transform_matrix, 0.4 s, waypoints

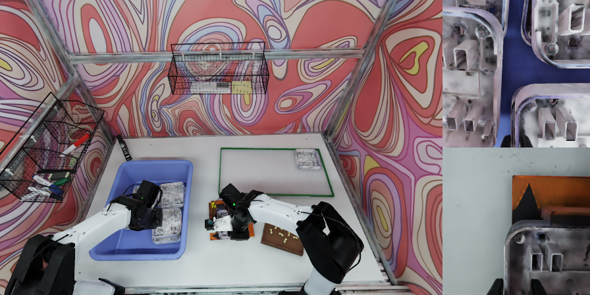R 218 -67 37, -1 24 -97, 100 6 0, 20. L 262 231 49, 25 3 -97, 9 -100 -1, 9. Camera -100 -44 873, 66 1 -75, -1 -100 -3
right matrix: -0.057 0.998 -0.010 0.218 0.968 0.057 0.243 -0.067 0.244 0.005 -0.970 0.037; gripper: 0.020
left matrix: 0.963 0.093 0.253 0.262 0.089 -0.996 0.029 0.231 0.255 -0.005 -0.967 0.049; gripper: 0.009

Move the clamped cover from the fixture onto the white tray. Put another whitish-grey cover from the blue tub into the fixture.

right matrix: -0.062 0.997 -0.049 0.207 0.972 0.071 0.223 -0.072 0.226 -0.033 -0.974 0.025; gripper: 0.000
left matrix: 0.966 0.102 0.238 0.257 0.093 -0.995 0.047 0.232 0.241 -0.023 -0.970 0.044; gripper: 0.000
